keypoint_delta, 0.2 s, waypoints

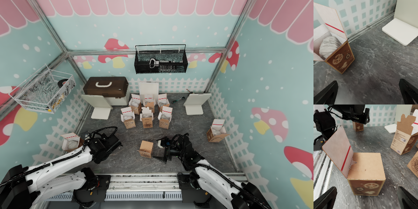R 0 686 212, -93 32 19, 20 -1 98, 92. L -396 681 256, -67 50 55, 65 3 76, 93. Camera 795, 0 77 63, 100 0 0

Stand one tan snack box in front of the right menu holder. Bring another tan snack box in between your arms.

R502507498498498495502503504 L489498517445483476490484456
